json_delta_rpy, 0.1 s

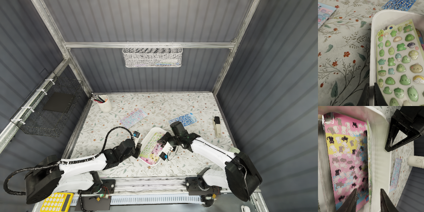R 208 -64 103, 18 70 -69, 40 59 70, 35. L 217 69 66, 61 -45 -65, -52 -85 10, 6. Camera -126 -47 876, 64 -1 -77, -2 -100 0

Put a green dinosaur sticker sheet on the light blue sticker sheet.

{"right": {"position": {"x": 4.2, "y": 5.9, "z": -7.0}, "rotation": {"roll": 0.0, "pitch": 0.2, "yaw": 0.0}, "grip": 0.36}, "left": {"grip": 0.00}}
